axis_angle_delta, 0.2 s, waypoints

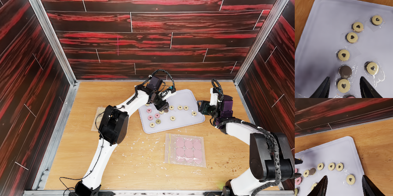R 447 -254 138, 84 21 -49, 6 -95 -30, 53. L 487 -54 72, 25 -55 -80, -91 -42 1, 46. Camera -126 52 899, 63 0 -78, 0 -100 0

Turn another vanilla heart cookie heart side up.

right position: 0.0 0.0 0.0; gripper: 5.4
left position: 0.0 0.0 -0.9; rotation: 0.40 0.84 0.36 0.9; gripper: 4.7
